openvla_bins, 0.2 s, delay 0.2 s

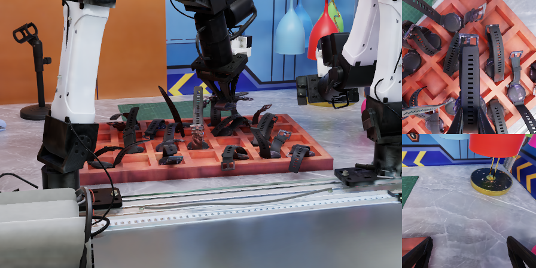R 289 -96 1590, -5 10 99, 100 -6 6, 96. L 54 -80 1385, 20 78 60, 84 18 -52, 19. Camera 471, 0 -95 -30

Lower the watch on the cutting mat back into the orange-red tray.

128 128 128 128 128 128 255 128 137 130 128 127 129 38
